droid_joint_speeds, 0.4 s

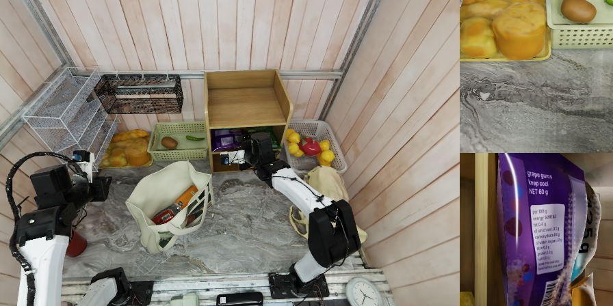R joints 21 91 69 -2 -6 -84, 455 -115 231, 80 41 -43, 46 5 89, 90. L joints 14 51 66 -50 11 8, 274 336 296, 82 0 -58, 0 -100 -1, 40. Camera -119 -55 879, 64 -3 -77, -4 -100 0

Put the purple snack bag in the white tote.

[0.03, 0.50, 0.28, 0.21, 0.01, 0.07, 0.03, 0.00, 0.00, 0.00, 0.00, 0.00, 0.00, 0.57]
